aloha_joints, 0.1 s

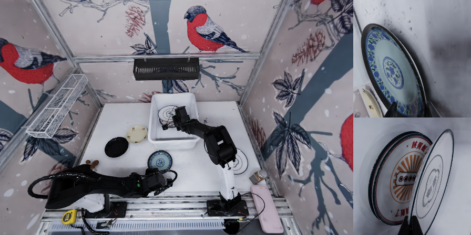R joints 27 121 83 -4 3 -88, 508 -51 88, 68 31 -66, 61 27 75, 4. L joints -73 86 28 -5 -37 39, 180 66 30, 70 -17 -70, -68 17 -72, 30. Camera -121 -63 877, 64 1 -77, -1 -100 -2
[-1.271, 1.498, 0.495, -0.084, -0.650, 0.689, 0.32, 0.477, 2.104, 1.456, -0.064, 0.053, -1.544, 0.04]

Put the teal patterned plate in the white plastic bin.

[-1.267, 1.509, 0.479, -0.056, -0.625, 0.714, 0.32, 0.470, 2.147, 1.452, -0.039, 0.046, -1.560, 0.00]
